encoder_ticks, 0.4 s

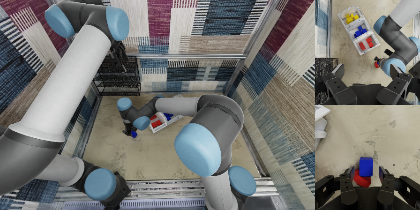R joints -189 -62 100 -127 -90 167, 332 221 74, -1 0 -100, -85 53 0, 48. L joints -155 -96 75 -75 -105 67, 440 199 520, 0 -28 -96, -100 0 0, 85. Camera -106 57 884, 63 -1 -77, -2 -100 -1
-101,1341,3181,604,1025,3948,48,288,955,2903,1191,854,2806,85

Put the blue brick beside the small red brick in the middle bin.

-101,1360,3192,570,1022,3952,48,288,955,2903,1191,854,2806,85
